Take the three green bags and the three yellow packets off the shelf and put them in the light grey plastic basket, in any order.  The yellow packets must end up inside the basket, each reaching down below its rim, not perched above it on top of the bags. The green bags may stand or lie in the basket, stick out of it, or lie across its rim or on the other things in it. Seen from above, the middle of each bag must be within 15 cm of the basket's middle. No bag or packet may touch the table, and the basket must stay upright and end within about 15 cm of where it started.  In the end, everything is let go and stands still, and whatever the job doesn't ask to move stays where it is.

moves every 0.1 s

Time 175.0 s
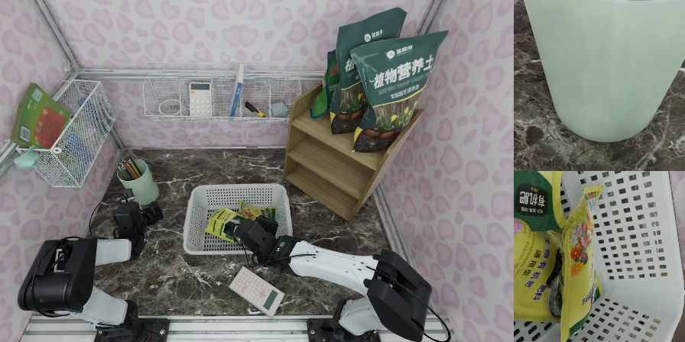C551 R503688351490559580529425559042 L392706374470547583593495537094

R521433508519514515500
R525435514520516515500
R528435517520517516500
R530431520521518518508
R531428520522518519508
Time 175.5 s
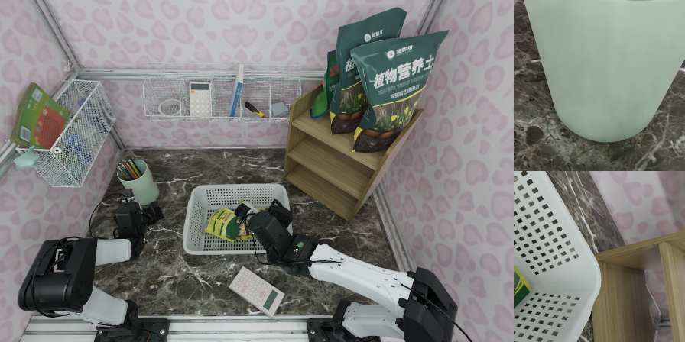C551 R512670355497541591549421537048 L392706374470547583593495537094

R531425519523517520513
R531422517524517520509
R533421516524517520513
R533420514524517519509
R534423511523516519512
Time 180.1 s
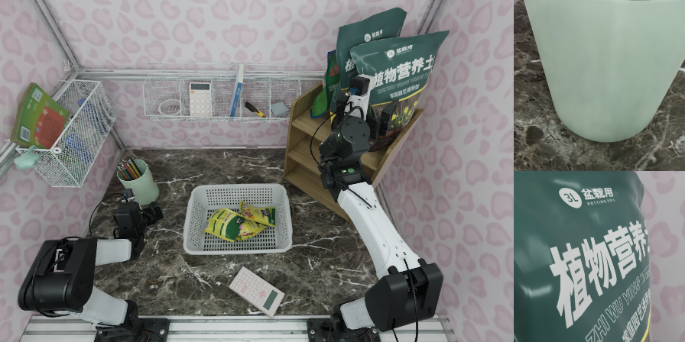C551 R574594385565474571570483430080 L392706374470547583593495537094

R508502518
R506503516
R505504516
R506505516
R506506517
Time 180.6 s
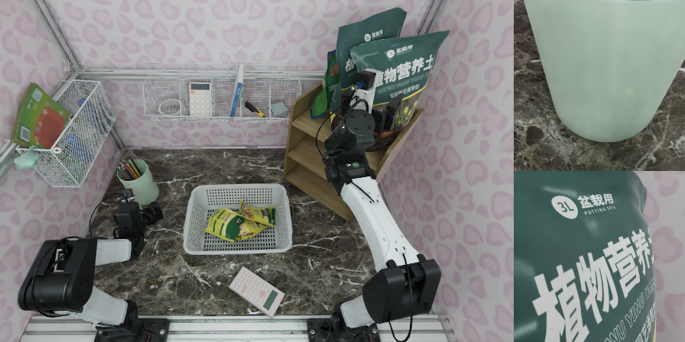C551 R577592388565474572570484431080 L392706374470547583593495537094

R505506516
R503506513499499500460
R502507511499499500460
R503506508499500500460
R503506507500500501460
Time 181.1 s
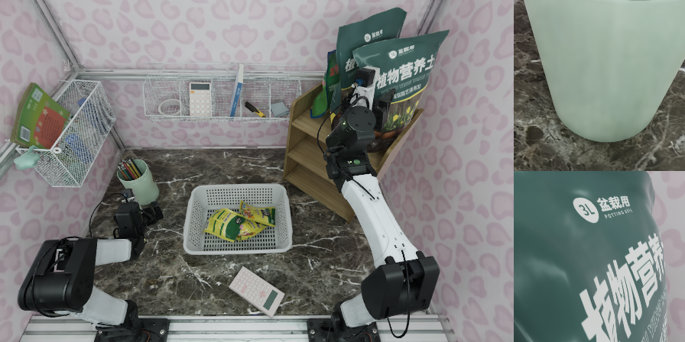C551 R577592390563474573571482432045 L392706374470547583593495537094

R503507507500500501460
R503507507500500501460
R503506506500500501460
R503506506
R502506505
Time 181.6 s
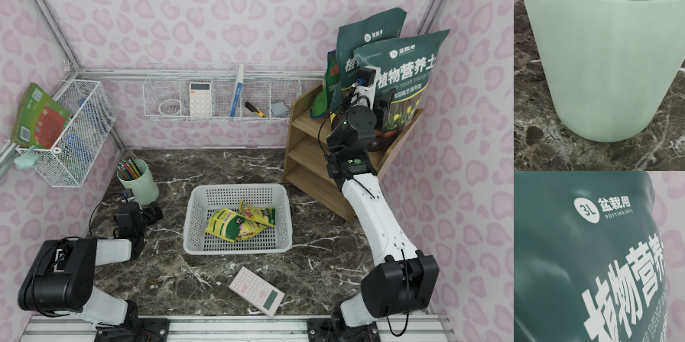C551 R578592391563474573571482432045 L392706374470547583593495537094

R501506504
R500506503
R500506503
R500506503
R499506503
R499506503
R499506502
R499506502
R499506502
R499505502
R499505502
R500493501
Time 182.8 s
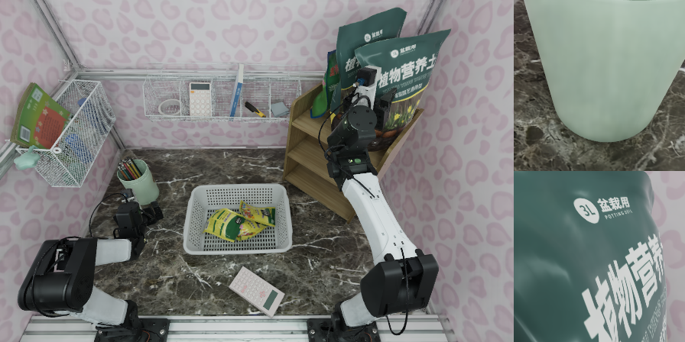C551 R578592391564473572571483432045 L392706374470547583593495537094

R500481500
R498459493
R495440483500499500490
R487429462503496500490
R487433457506495498490
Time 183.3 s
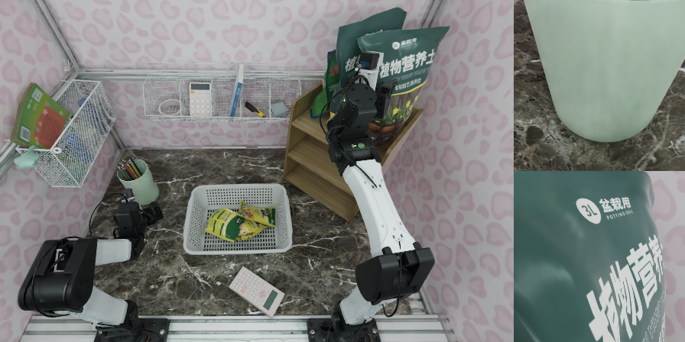C551 R577588395566484574571481433044 L392706374470547583593495537094

R491439456509496496490
R499441458512497496490
R501441459513498496490
R501441459513498496490
R501441459514498496490
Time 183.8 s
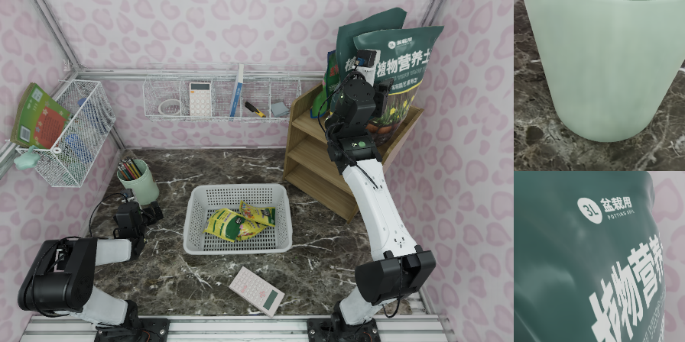C551 R576587394564487575572479434044 L392706374470547583593495537094

R495427443515496497490
R496431446515497497490
R499440454514498497490
R500456453512498498490
R496472454509497499490
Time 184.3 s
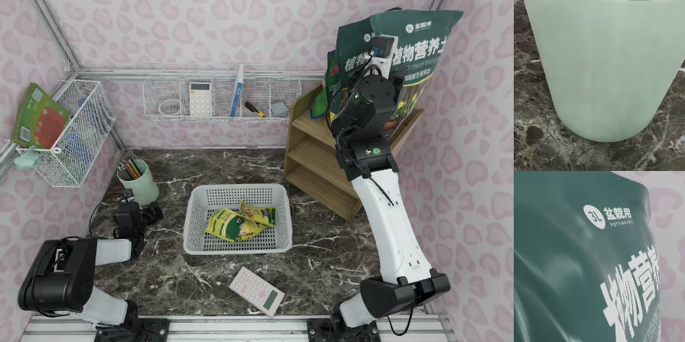C551 R573573380561480577576487436043 L392706374470547583593495537094

R490480451507496499490
R493484459506497499490
R492487460507496501490
R489492460507495503490
R483497461506493504490
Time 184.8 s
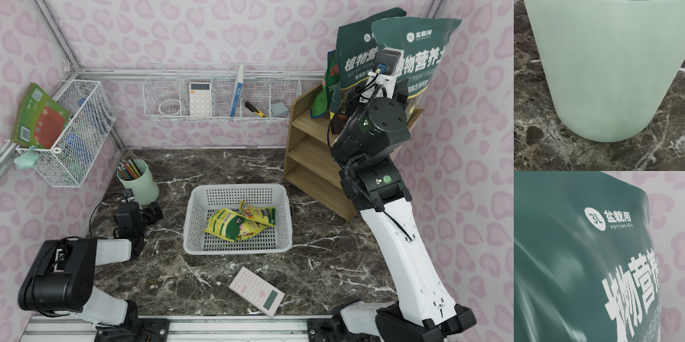C551 R566572366554479582582491444043 L392706374470547583593495537094

R481496466508489507490
R482494471509486511490
R480496477508484513490
R476499481507482514490
R473504485505481514490
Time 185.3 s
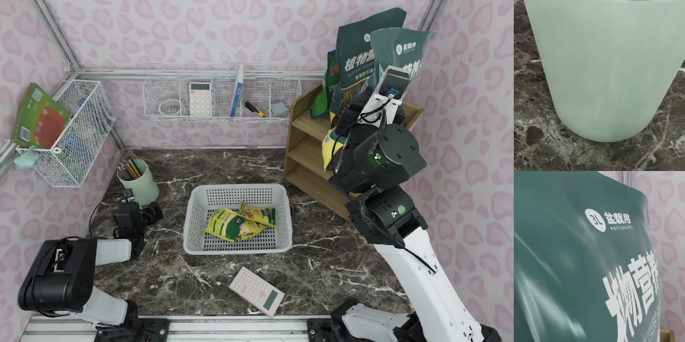C551 R556572354539480590592508462043 L392706374470547583593495537094

R472507488504480515490
R471509488504480515490
R470508488504479516490
R469509488503478516490
R469508488503478517490
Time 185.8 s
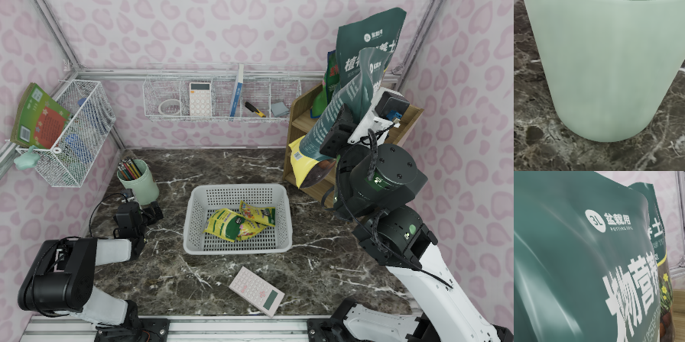C551 R545577349517486598596526487043 L392706374470547583593495537094

R468511490502478518490
R466513493501478518490
R464516500500478519490
R462518506499478520490
R464519512498479520490
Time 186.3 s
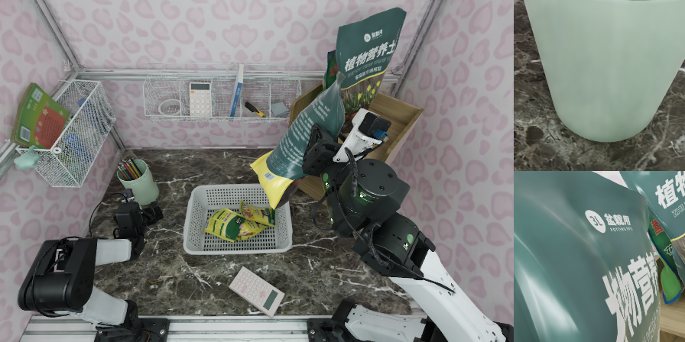C551 R532588348492494600590542509043 L392706374470547583593495537094

R466519517498479521490
R477508513501485519490
R481507515501486520490
R482505517501486521490
R486498516503487520490
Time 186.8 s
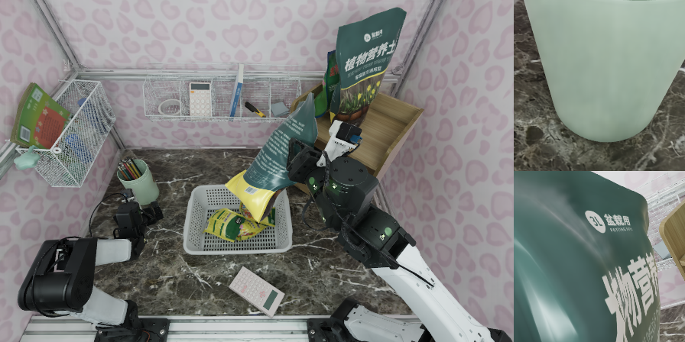C551 R523604354474507596581556517043 L392706374470547583593495537094

R487499517503488521490
R486498518503487522490
R486493516505488521490
R485495516504487522490
R485495516504487522490
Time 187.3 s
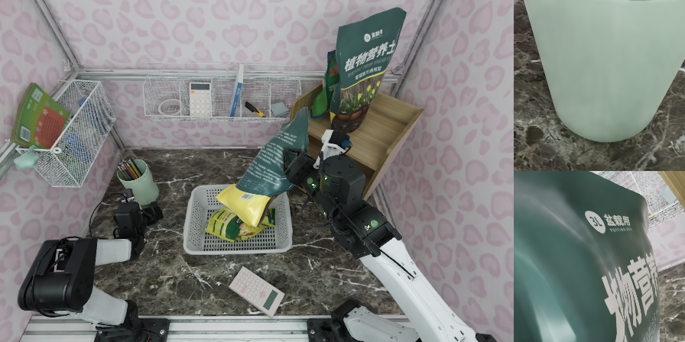C551 R521619360462518591569570516043 L392706374470547583593495537094

R488488513507489521490
R487491513506488520490
R487494513505487521490
R488488511507489519490
R487493511505488519490
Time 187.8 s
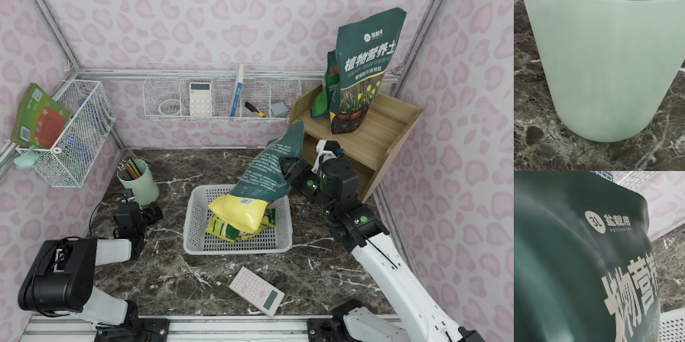C551 R518632364449523583556582511043 L392706374470547583593495537094

R486496511504486519490
R487490510506488517490
R487495510504486517490
R487499510503485517490
R488492508506487515490
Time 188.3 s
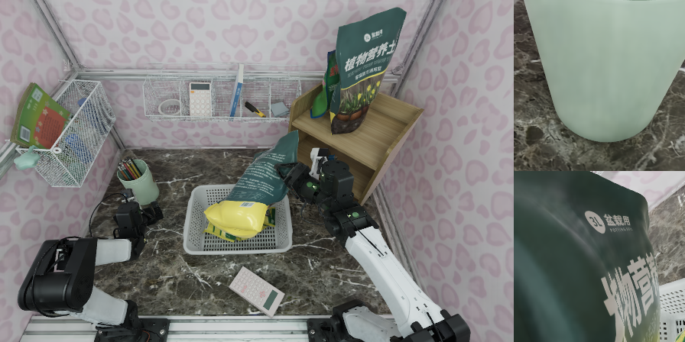C551 R515643367436525572541591505043 L392706374470547583593495537094

R488499507503486515490
R488503507502484516490
R488511506500481517490
R489519506498480517490
R491522502501484514490
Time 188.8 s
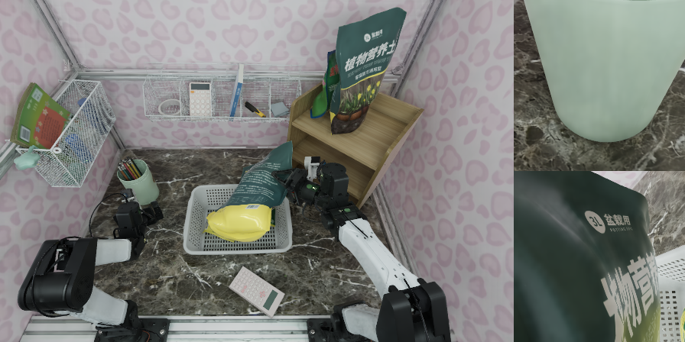C551 R513657370422523559526596496043 L392706374470547583593495537094

R491521499505488511490
R493514497509491508490
R495512498511493506490
R497511500511495505490
R498511501511497504490
